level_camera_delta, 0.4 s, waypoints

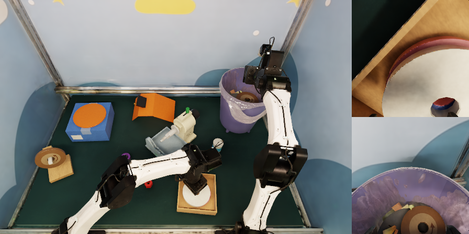R 339 528 689, 12 48 87, 99 0 -14, 60. L 80 833 332, 5 100 4, 64 0 -77, 60. Camera 882, 1 76 64, 100 -2 0

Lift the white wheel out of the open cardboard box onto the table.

R472509378488456500494 L498515503500499499501
